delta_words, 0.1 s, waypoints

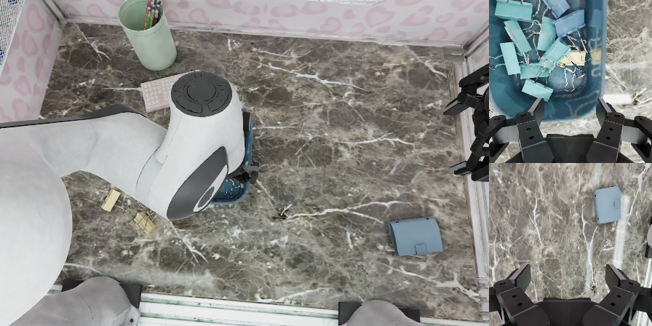R 316 442 163, -1 100 1, -6 1 -100, 85. L -39 644 148, 3 100 -8, 99 -4 -11, 60. Camera 754, 0 96 28, 100 0 0

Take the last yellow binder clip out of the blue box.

L left 3 down 1 near 4 ccw 1 tipright 1 close 1
